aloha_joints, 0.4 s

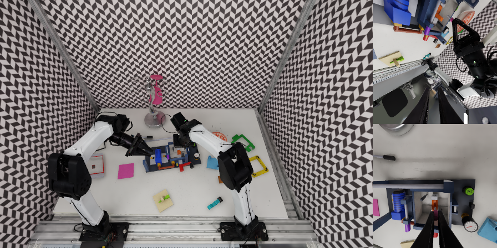R joints 36 117 99 -51 -1 28, 388 -25 98, 27 20 -94, 15 -97 -17, 9. L joints -10 103 87 -82 59 -35, 282 111 201, -22 -84 -50, 60 -52 61, 15. Camera -107 -60 880, 63 0 -77, 0 -100 -1
[-0.166, 1.794, 1.520, -1.437, 1.036, -0.611, 0.17, 0.621, 2.049, 1.733, -0.896, -0.010, 0.487, 0.10]

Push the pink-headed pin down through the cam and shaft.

[-0.166, 1.794, 1.520, -1.437, 1.036, -0.611, 0.17, 0.625, 2.094, 1.728, -0.885, -0.030, 0.498, 0.00]
